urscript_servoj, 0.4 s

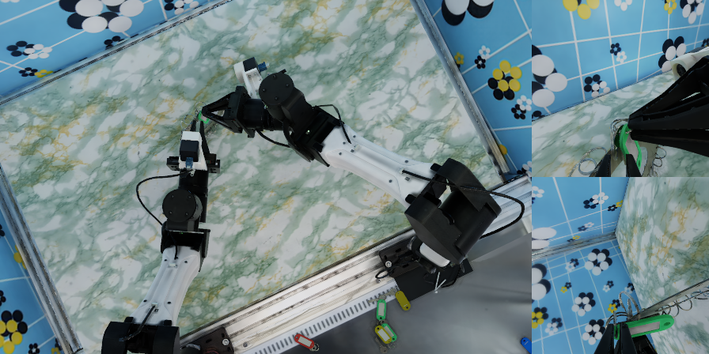R joints 25 117 75 21 -31 90, 476 13 154, 51 80 -31, -32 -16 -93, 3. L joints -29 113 49 57 -2 6, 460 48 137, 88 -46 -12, -47 -87 -11, 10. Camera 281 -23 815, 4 -2 -100, -42 -91 0
servoj([0.4386, 2.0403, 1.3085, 0.3672, -0.5380, 1.5666]) # right
rq_move(247) # right
servoj([-0.5147, 1.9718, 0.8617, 1.0017, -0.0379, 0.1015]) # left
rq_move(227) # left

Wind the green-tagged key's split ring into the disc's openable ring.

servoj([0.4390, 2.0510, 1.2968, 0.3901, -0.5364, 1.5632]) # right
rq_move(255) # right
servoj([-0.5161, 1.9738, 0.8577, 0.9925, -0.0481, 0.1004]) # left
rq_move(229) # left
